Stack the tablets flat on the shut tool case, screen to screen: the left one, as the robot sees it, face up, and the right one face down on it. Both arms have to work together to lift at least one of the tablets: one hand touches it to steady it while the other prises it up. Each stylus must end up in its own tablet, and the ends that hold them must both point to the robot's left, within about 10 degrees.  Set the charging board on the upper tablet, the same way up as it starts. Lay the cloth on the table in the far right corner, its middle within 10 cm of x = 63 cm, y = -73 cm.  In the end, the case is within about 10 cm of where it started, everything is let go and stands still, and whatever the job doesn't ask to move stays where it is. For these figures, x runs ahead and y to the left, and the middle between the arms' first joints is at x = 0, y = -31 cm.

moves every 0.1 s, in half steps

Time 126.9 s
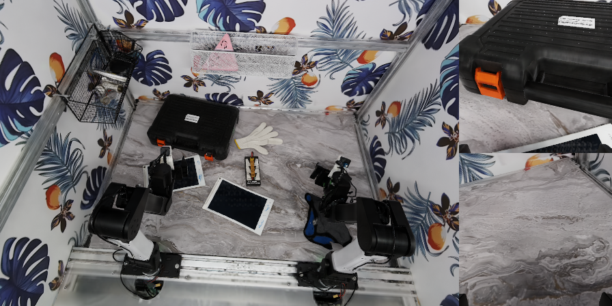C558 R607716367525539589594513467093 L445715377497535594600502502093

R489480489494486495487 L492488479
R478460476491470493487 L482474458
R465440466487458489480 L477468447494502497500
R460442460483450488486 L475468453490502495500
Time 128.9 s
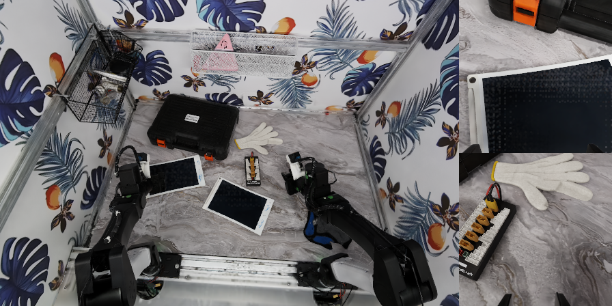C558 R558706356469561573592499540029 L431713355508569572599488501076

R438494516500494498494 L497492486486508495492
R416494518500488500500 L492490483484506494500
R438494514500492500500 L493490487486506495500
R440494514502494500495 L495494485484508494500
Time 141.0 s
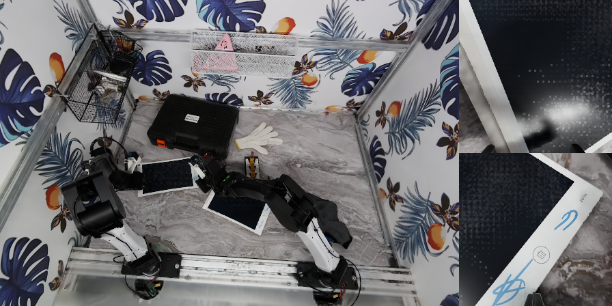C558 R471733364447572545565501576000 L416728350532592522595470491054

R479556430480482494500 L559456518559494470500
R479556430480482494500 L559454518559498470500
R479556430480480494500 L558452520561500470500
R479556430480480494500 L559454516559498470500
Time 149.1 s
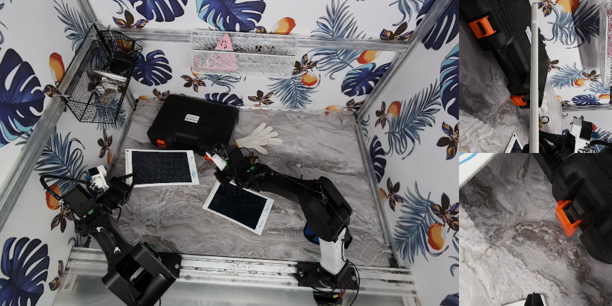C558 R490714363447572545565500576000 L424686344544526586537407509005

hold
R500504500
hold
hold
R502506498
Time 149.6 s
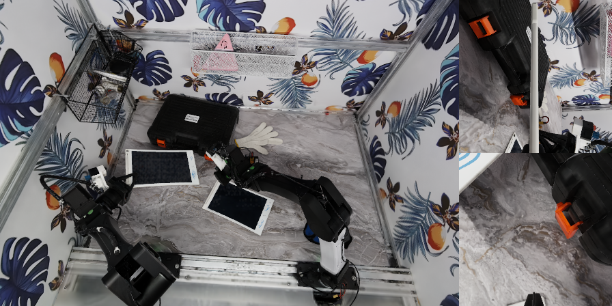C558 R490713364447572545565500576000 L424686344544526586536407510005

R502506498
R502506498
R502506498
R502506498
R500506498
R500506498
R500506498
R500506498
R513506489498508500500 L497490514502498500497
R528508481498516500500 L493480525504496500496
R552510467498530500500 L499474552508500499496
R570502461502544500500 L505472573512502497496
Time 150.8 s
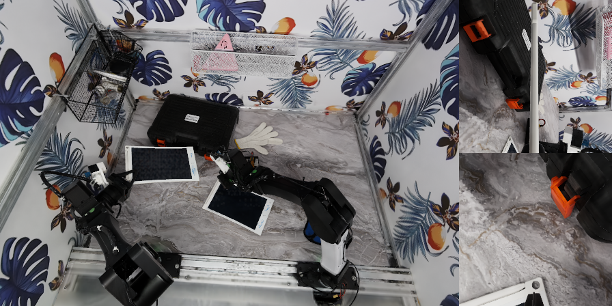C558 R496717360452575546570501571000 L424685347546524586534406508005

R566486462506548503500 L515482588515506493496
R559480468510550505500 L519490592517506492496
R550482479509544507500 L514496578517504494496
R554490481508544505500 L517504574513502491496
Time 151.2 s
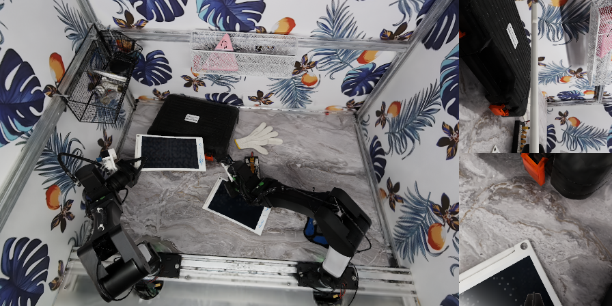C558 R504716353462574555582500557000 L429686360554518582527404504005

R556494479506544505500 L521504574513502493496
R557494476506542503500 L523510573513504493496
R559492472508542503500 L527512575511504493496
R561494470506544503500 L524504581511502495496
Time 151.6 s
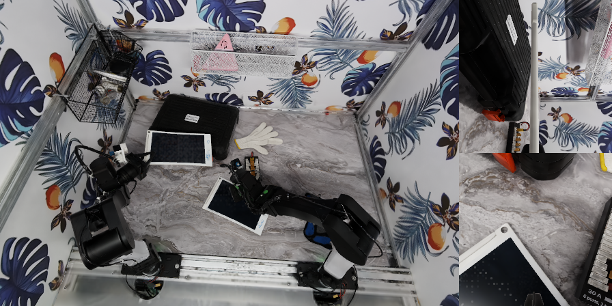C558 R511716349471573562591501542000 L435693370561516578520402505005

R563498470506542501500 L524496583513502495496
R567502471504544498500 L526496583512502497496
R572504467504544498500 L528502581510502497496
R572506467504544496500 L528506579508502497496
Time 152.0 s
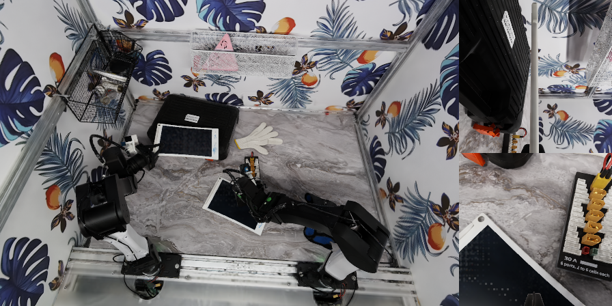C558 R518716345481572567597501526000 L440697381566514574515401505005

R576506463504546496500 L530510579508502497496
R580506462504548496500 L530514581506502499496
R574506465504542496500 L523510569506500501496
R582506460504546496500 L521508568506502503496
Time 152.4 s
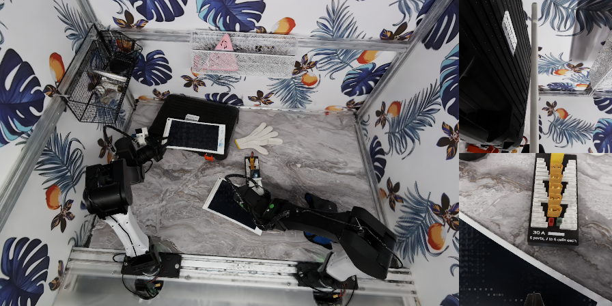C558 R525716340492572569600502510000 L445701391570513570513401505005

R591506455505552494500 L519508570506502505496
R595508451505554494500 L516508564505502507496
R593506453505550492500 L513512548505500509496
R586506460505544492500 L509512533505498509497
